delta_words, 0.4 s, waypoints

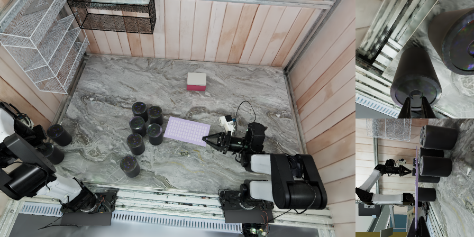R 117 747 332, -97 8 23, 10 99 8, 1. L -510 757 297, 1 100 -1, 83 -1 56, 13. Camera 871, 1 87 49, 100 -1 0

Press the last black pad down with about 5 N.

R right 0 close 1 L right 2 up 2 near 1 cw 1 close 13
